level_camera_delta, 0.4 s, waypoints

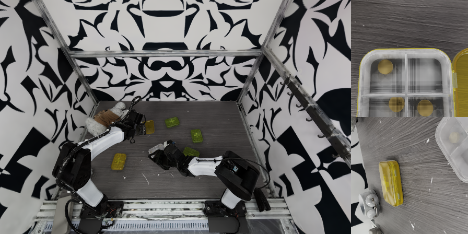R -118 797 344, -78 54 32, 52 84 -14, 51. L -235 778 524, -8 80 59, 99 0 14, 72. Camera 893, 0 78 62, 100 0 0

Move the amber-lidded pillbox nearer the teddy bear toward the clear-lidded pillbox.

R500500500500500500501 L512581498498493502496
